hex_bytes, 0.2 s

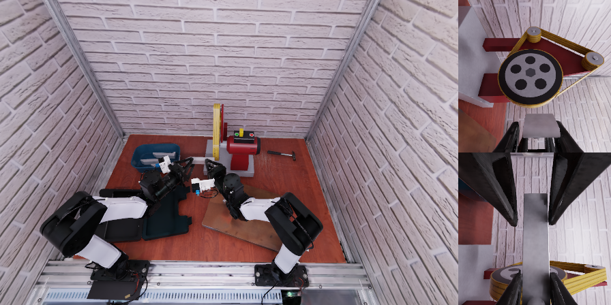R -65 670 502, -56 0 83, 0 -100 0, 27. L -139 673 506, 62 -1 78, -1 -100 -1, 35. Camera 887, 3 76 65, 100 -3 0

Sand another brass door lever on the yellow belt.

800800800800800800FFF800805800800800800ABC
